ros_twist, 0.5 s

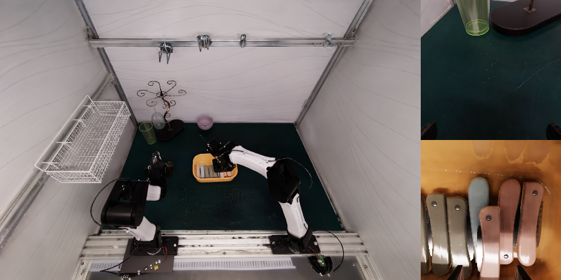R 350 -1 63, 25 2 -97, 11 -99 1, 44. L 375 341 67, 85 27 -45, 29 -96 -4, 94. Camera -124 68 879, 64 -1 -77, -1 -100 0

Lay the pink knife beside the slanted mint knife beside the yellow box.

right_twist: {linear: {x: -0.001, y: -0.002, z: -0.060}, angular: {x: 0.00, y: 0.00, z: 0.00}}
right_gripper: {position: 0.045}
left_twist: {linear: {x: 0.000, y: 0.000, z: 0.000}, angular: {x: 0.00, y: 0.00, z: 0.00}}
left_gripper: {position: 0.094}
